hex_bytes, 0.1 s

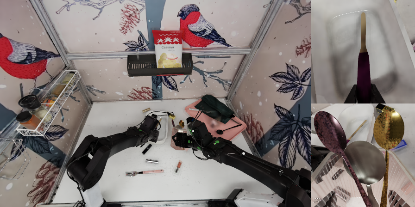R 117 664 379, -44 70 57, 89 44 15, 68. L -32 741 457, 20 81 55, 94 1 -35, 18. Camera 817, -1 72 70, 100 2 0

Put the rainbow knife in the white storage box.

8008008007FA7FF7FA6E98008008007FE8087F9FFF
